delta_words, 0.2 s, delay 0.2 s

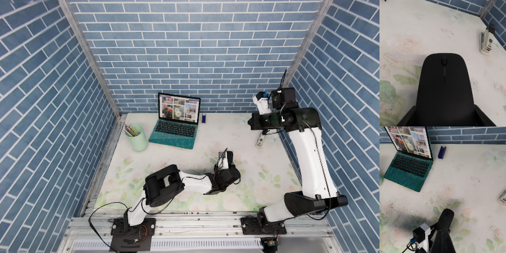R 263 522 476, -30 74 60, 95 21 21, 0. L 204 811 428, 37 44 82, 91 -35 -22, 57. Camera 892, 0 75 66, 100 0 0

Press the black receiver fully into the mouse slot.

R right 0 tipaway 0 L left 54 down 17 near 24 tipaway 1 cw 4 tipleft 19 close 17
